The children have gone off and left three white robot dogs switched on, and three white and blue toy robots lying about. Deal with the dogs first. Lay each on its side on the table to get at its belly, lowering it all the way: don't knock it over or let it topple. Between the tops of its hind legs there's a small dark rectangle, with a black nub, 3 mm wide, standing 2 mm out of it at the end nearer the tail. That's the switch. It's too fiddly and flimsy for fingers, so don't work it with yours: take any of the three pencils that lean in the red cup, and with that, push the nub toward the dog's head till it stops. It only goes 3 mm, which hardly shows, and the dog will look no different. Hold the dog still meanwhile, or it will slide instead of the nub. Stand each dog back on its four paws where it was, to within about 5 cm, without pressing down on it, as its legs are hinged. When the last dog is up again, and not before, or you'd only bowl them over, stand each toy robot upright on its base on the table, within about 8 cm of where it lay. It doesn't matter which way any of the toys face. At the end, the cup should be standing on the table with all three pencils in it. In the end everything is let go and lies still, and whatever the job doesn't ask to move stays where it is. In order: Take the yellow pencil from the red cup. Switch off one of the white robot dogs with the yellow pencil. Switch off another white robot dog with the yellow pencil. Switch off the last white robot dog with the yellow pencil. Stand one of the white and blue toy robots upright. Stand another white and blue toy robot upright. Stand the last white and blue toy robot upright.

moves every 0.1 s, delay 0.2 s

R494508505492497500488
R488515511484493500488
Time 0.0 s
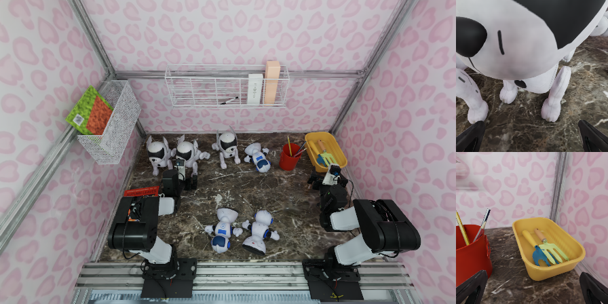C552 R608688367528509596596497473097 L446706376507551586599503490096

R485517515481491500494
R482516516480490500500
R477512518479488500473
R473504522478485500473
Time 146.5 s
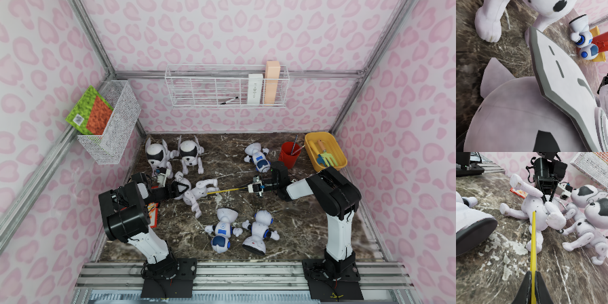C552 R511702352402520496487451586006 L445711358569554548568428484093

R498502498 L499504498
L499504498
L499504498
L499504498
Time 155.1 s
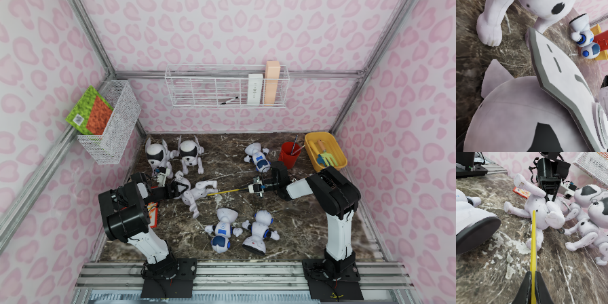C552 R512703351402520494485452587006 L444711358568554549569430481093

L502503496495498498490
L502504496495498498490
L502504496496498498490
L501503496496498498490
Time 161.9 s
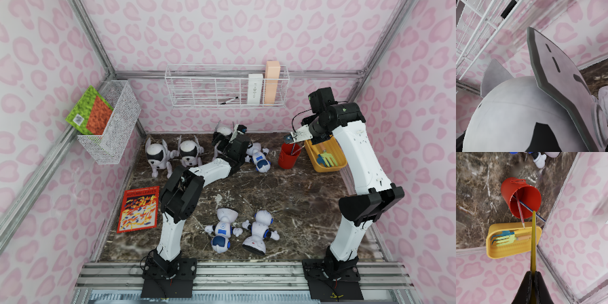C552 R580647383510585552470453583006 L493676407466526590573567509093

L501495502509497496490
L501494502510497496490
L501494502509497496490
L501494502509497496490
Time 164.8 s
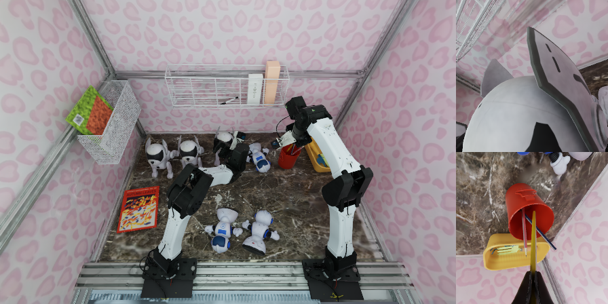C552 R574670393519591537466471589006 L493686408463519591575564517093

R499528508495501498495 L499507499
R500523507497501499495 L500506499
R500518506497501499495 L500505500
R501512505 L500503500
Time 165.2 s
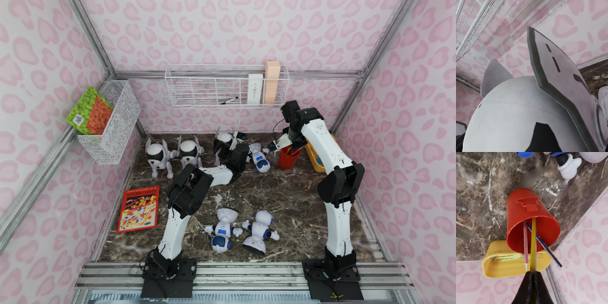C552 R573677395520592533466475591006 L493686408463519591575564517093

R501513504 L500503500
R501513503 L500503500
R502512503498502499495 L500503500
R502514504497502499495 L500503500
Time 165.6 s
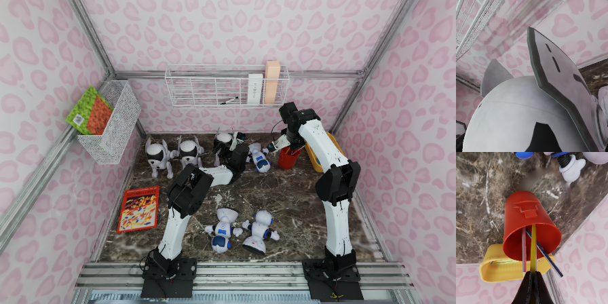C552 R573679396521592532466476591006 L493686408463519591575564517093

R502517504497502499495 L500503500
R503513502497501499495 L501503500
R503509499 L501503500
R503506499 L501503500
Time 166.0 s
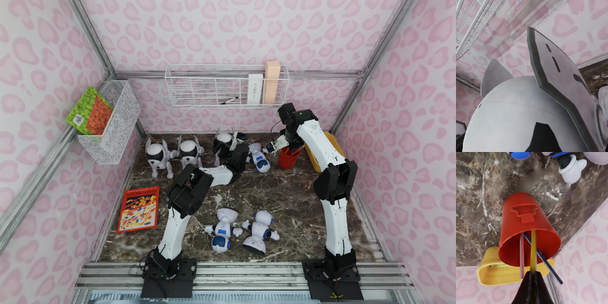C552 R573682398521593531467477591006 L493686408463519591575564517093

R503506499 L500503500
R503506499 L501503500
R503506499 L501503500
R503506499 L501502500
R502506499 L500502500
R501506499 L500502500
R501505499 L500502500
R501503499 L500502500
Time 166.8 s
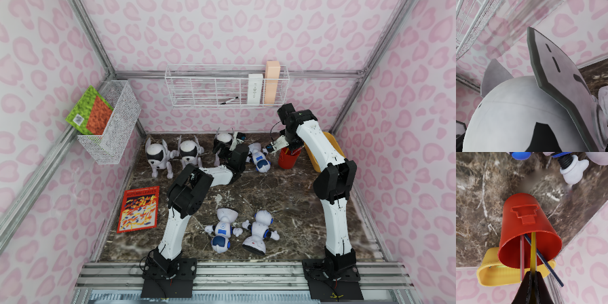C552 R573683397521593530467478592006 L493686408463519591575564517093

hold
hold
hold
L500502499
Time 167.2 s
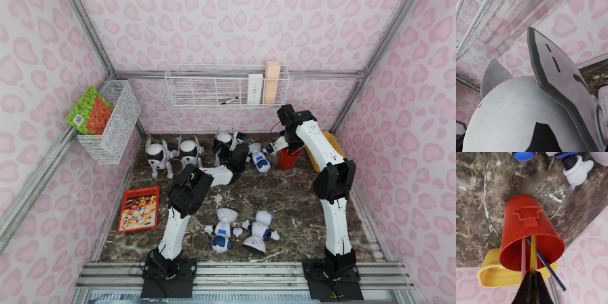C552 R573684397522593529467479592006 L493686408463519591575563517093

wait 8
R501502500500500500514 L500501500499500501514
R501504501500500500510 L499500500499500501505
R501503501500500500520 L499500500499500501505
R500499502501500500511
R499498503502500500507 L500498500
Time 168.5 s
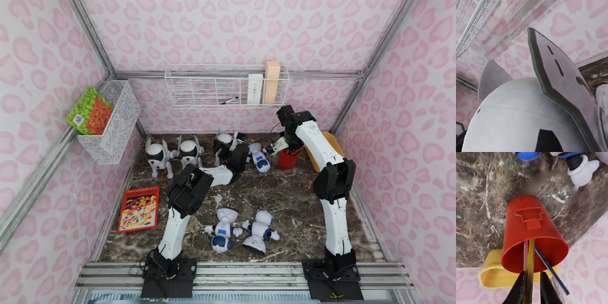C552 R573685397522593528467480592024 L493687408464520591575564515096

R499497503 L499497500
R499498503 L499497500
R498498502 L499498500
R499497500 L500497500
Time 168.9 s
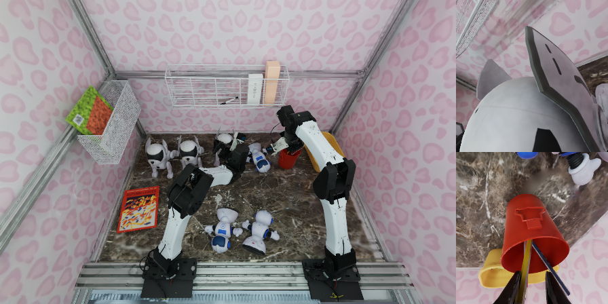C552 R573685397522593528467480592027 L493687408464520591575564515096

R499497498500500500500 L500497500
R499491494 L499498500
R498485492499500500500 L499498500
R498479490 L499498500
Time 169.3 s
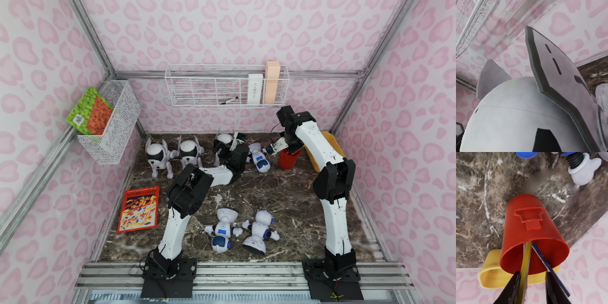C552 R574686397523593528467481592027 L493687408464520591575564515096

R496474489 L499498500
R495477486 L499498500
R494480483 L499498500
R494483484497500499500 L500498500
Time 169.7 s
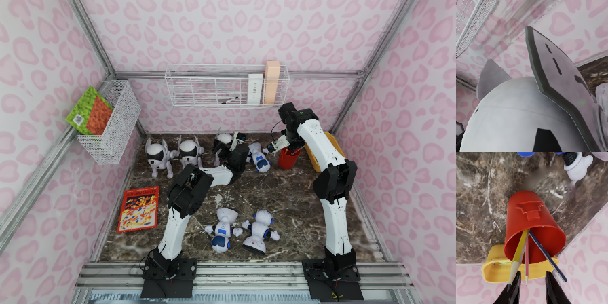C552 R574680396522593529468479592027 L493687408464520591575564515096

R495486487
R495486490499500500500 L500498500
R496492491
R495492492499499500500
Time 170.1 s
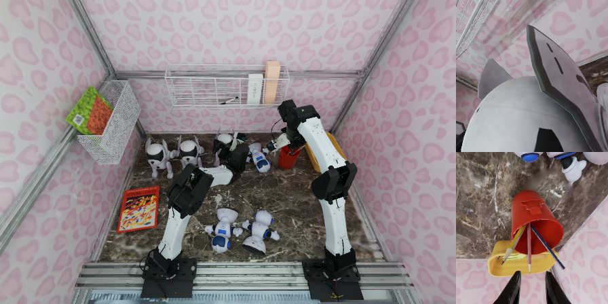C552 R572674393523593528469480593027 L493687408464520591575565516096

R494491494
R493491493500498500500
R493489494
R495493494
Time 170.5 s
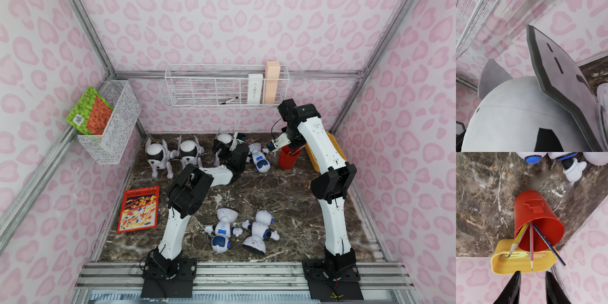C552 R572673392522593528468479593027 L493687408464520591575565516096

R496493495
R497496496
R497497497
R496497498
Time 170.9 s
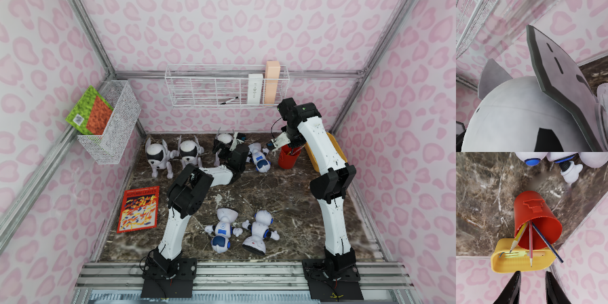C552 R571672391522593529468479592027 L493687408464520591575565516096

R496498498
R497499498
R498499498
hold
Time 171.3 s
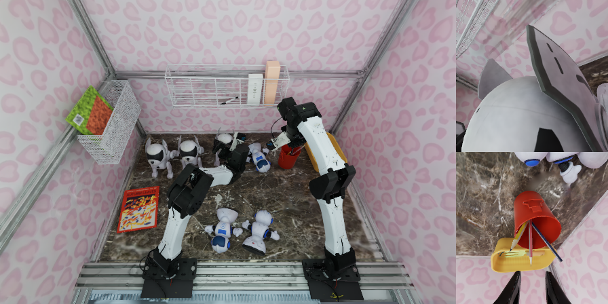C552 R571671391522593529467479592027 L493687408464520591575565516096

hold
R500501498
R501501497
R501501498
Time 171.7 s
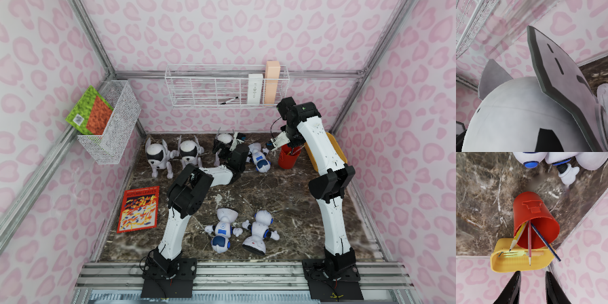C552 R570670391522593529467479592027 L493687408464520591575564516096

R501501498
R501501498
R501501498
R501501498
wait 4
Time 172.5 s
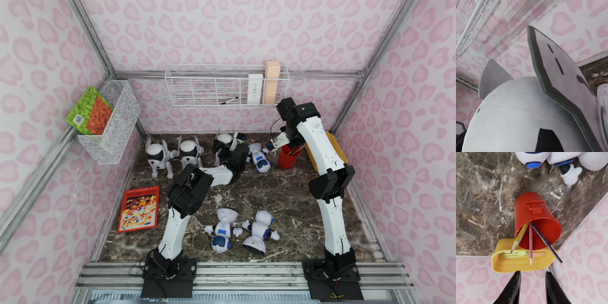C552 R570671391522593528467480592027 L493687408464520591575564516096

hold
R500498499
R500498499
R500498499
R500497499
R500497500
R500495500
R500496500
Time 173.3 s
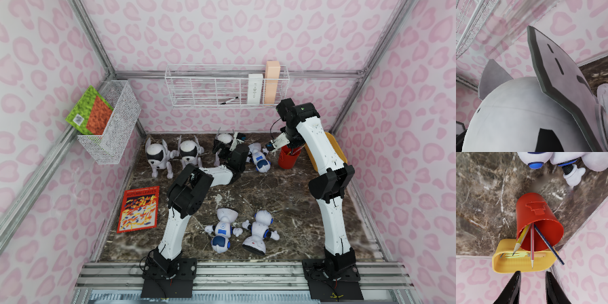C552 R570672391523593527467481592027 L493687408464520591575564516096

R500496501 L501500499
R500496501502500501500 L501500497
R499496501 L502500493
R499496501 L504499489
R499497502 L504498485
R499499503 L504498483500498499500
R499500503 L503498480
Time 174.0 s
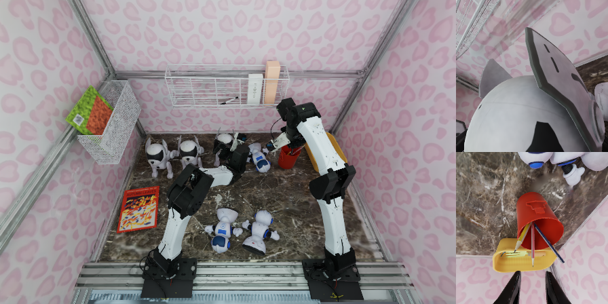C552 R571671390522593528467480592027 L495686405465519592575564515096

R499501503 L502500478
R499501503 L504502475
R499501503 L506501474499499502500
R499499502 L507504466497499502500
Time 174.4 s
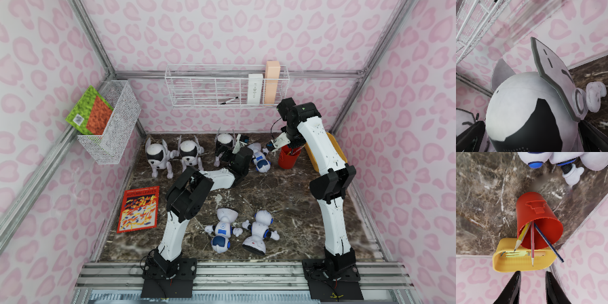C552 R571671390522593528467480592027 L498684400465519592576563516097

L506506459495498503500
L502506466495497503500
L494510469489498501500
L485517470482500501500
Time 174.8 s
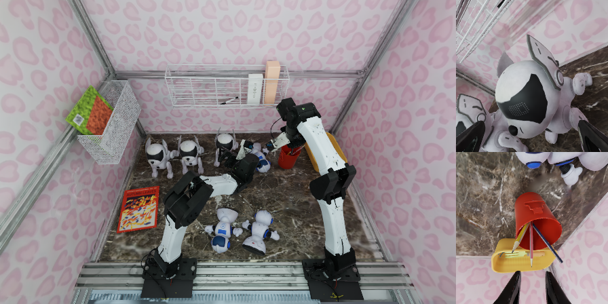C552 R570671391522593529467479592027 L503683389467520592577563513097

L472519470476500499500
L467520469472501497500
R494499500504507503500 L461520467471499496500
R487498499508514507500 L457520465469498496500
